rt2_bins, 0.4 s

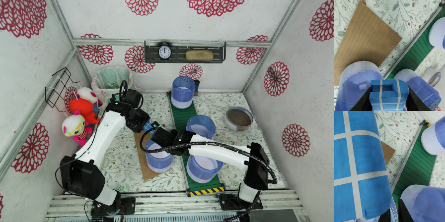R 276 38 185, 67 6 -74, 54 -72 43, 9. L 328 159 225, 31 -32 -90, 69 -58 44, 45. Camera -113 80 888, 62 -4 -78, -4 -100 2

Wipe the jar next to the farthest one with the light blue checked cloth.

0 128 128 128 128 128 128 255 134 126 139 128 120 118 255
